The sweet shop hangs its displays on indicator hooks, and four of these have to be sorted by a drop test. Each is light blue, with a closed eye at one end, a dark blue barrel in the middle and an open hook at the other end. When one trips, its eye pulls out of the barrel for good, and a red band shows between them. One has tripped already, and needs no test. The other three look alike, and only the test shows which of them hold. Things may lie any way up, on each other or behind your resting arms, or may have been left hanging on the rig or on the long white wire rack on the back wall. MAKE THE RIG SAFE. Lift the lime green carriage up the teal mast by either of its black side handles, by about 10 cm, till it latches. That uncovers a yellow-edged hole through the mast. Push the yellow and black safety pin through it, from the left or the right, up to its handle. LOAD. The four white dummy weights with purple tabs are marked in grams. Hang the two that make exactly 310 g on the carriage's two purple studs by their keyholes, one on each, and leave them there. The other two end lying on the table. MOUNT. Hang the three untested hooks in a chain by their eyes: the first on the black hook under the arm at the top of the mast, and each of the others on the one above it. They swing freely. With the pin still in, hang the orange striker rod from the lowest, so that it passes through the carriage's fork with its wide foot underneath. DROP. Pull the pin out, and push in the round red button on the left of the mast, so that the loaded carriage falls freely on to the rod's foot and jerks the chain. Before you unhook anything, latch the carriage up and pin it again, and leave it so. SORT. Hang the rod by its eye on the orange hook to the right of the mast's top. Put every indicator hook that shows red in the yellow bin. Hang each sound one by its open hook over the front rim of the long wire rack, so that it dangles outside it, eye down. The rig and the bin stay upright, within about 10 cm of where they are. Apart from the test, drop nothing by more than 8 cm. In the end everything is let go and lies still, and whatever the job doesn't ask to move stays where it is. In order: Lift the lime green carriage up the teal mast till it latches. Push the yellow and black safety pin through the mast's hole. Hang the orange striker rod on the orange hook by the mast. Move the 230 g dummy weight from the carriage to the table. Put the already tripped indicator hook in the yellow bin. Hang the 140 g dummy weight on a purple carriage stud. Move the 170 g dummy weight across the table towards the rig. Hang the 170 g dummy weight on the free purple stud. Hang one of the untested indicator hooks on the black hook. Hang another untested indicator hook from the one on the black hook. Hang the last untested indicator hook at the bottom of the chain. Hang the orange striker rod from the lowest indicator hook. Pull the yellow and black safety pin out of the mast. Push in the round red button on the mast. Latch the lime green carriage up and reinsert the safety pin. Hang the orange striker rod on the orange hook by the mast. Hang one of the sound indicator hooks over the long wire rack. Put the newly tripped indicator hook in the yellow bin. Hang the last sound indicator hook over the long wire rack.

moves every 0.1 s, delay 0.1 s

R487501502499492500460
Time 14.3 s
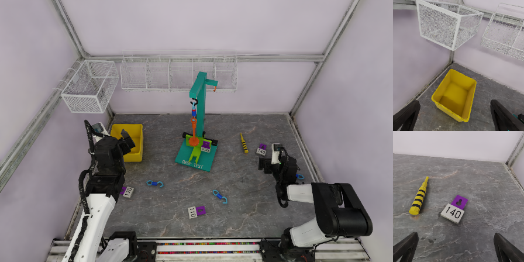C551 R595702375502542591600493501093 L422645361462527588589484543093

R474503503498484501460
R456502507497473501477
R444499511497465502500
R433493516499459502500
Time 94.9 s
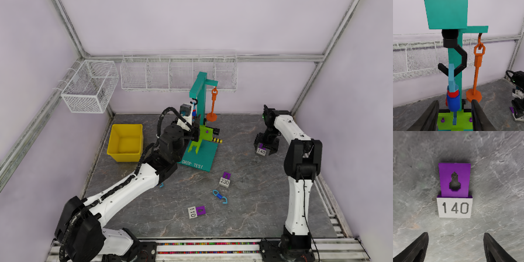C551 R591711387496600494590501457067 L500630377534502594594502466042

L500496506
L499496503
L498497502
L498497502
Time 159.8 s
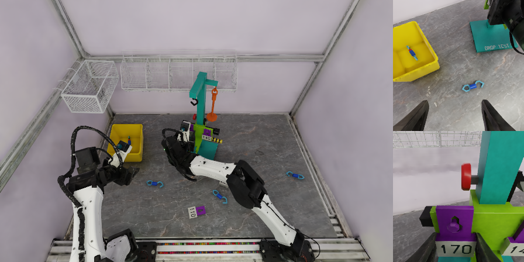C551 R496679397528513595596502472046 L436671344531571564589501455070

R497499485500502496490
R497498485500502496490
R497499485500502496490
R497498485500502497490
R498499486500502497490
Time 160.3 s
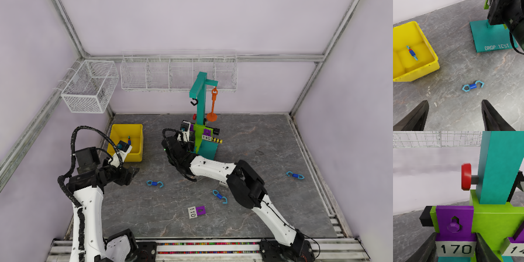C551 R496679397528513595596501472046 L436671344531571564589501455070

R498498486500502497490
R498499486500502497490
R498499485500502497490
R498498493500502497490
R498497501501502497490
R498498501501502498490
R498498500502503500490
R497499499503503506490
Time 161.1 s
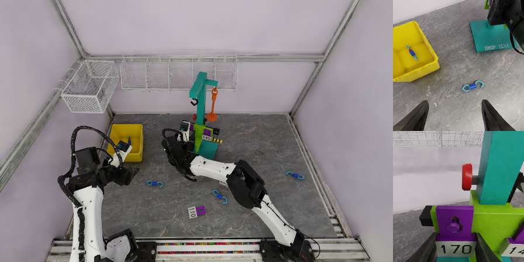C551 R496679397528513595596499472046 L436671344531571564589501455070

R496500498505503510490
R496501498503502502490
R496502498500501494490
R496504498499501491490
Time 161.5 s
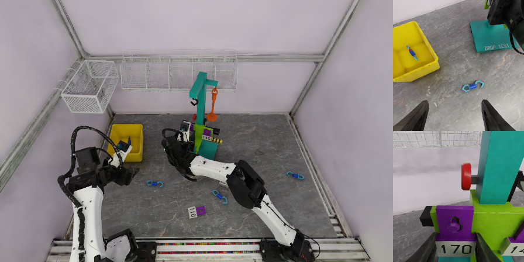C551 R496679397528513595596501472046 L436671344531571564589501455070

R495505498499501490490
R495506498501501499490
R494507498504502507490
R494508498504502508490
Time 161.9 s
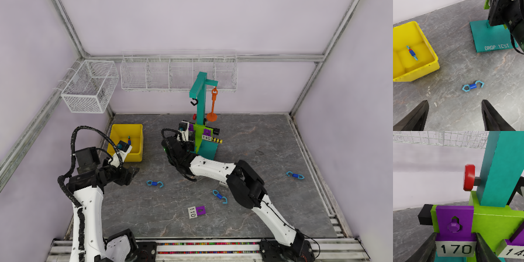C551 R496679397529512595596494472046 L436671344531571564589501455070

R494510497503501505490
R494509497502501503490
R495509497
R495509497
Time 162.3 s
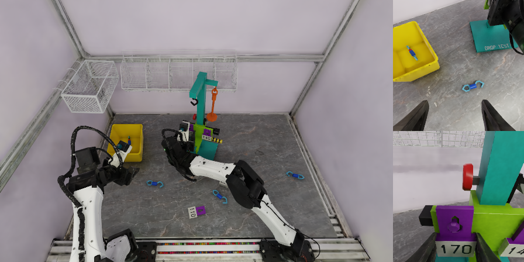C551 R496679397529512595596498471046 L436671344531571564589501455070

R495509497
R495509497
R495509497
R495509497
R496508497
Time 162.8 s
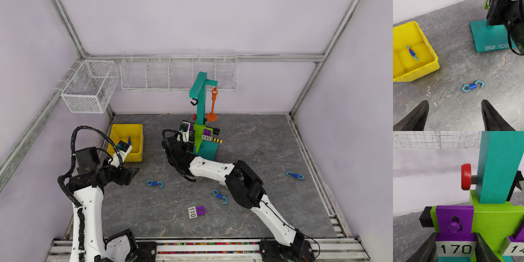C551 R496679397530510595595502470046 L436671344531571564589501455070

R496508497498500497490
R496508497498499497490
R497508497498499497490
R497508497497498497490
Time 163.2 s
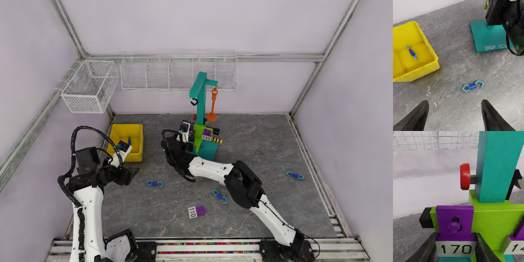C551 R496679397531510595595503469046 L436671344531571564589501455070

R497508497497498497490
R497508497497498497490
R497508497498498497490
R497508497498498497490
R497508497497498496490
R497508497497498497490
R500502500497498496490
R503496503496499496490
R503496504497499498490
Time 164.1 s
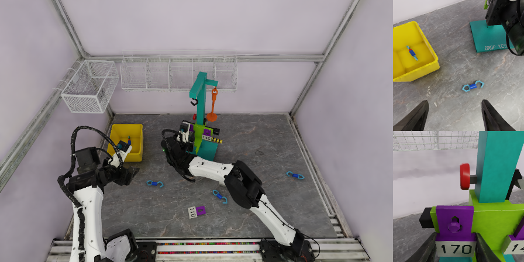C551 R496679397531510594595502469046 L436671344531571564589501455070

R502497504499499500490
R501497503502500506490
R500493502504500513490
R500493502502499504490
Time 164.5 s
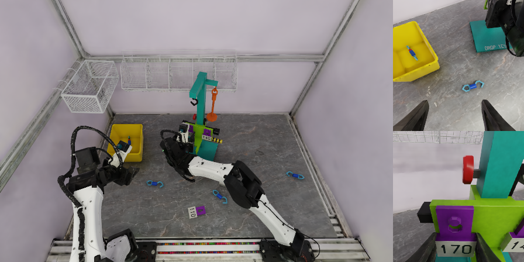C551 R496681397531512594595500469046 L436671344531571564589501455070

R501494502498498493490
R501496502497498488490
R501497502496498487490
R500498501500498498490
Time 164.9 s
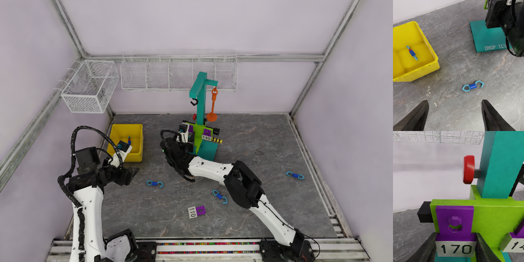C551 R496681397532512594595494469046 L436671344531571564589501455070

R499499502503499509490
R498500502503499509490
R498501501501498505490
R499501501501499503490
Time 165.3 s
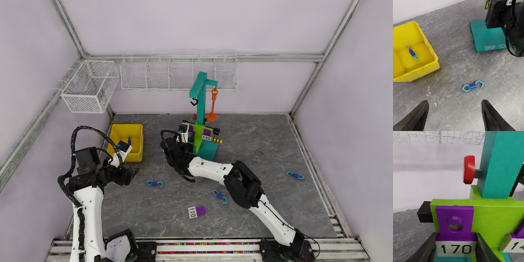C551 R496681397531511594595498469046 L436671344531571564589501455070

hold
hold
hold
R500501501500499501514 L497503501497491498472
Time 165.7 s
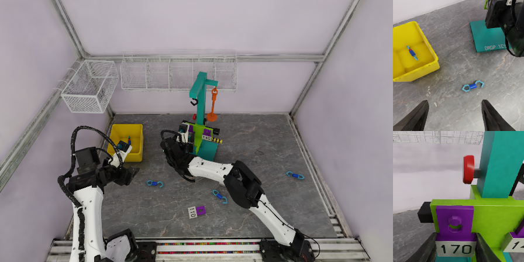C551 R496681397531511594595499469046 L436671344531571564589501455070

R500501501500499501513 L495507503495482496472
R500496496500499501510 L496513503491472493485
R501484495501501502500 L496516503490464492500
R501482484500501504500 L497519503488459490500
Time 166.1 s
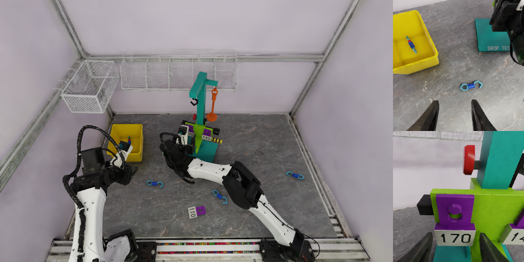C551 R496683395532511594595497468057 L437674343525574562594495467042

R501480473499500506500 L497522503487455490500
R518481464497500510500 L498523503487454489500
R538479462495502516500 L499525502486453489500
R562469468495508522500 L500526502485453490500
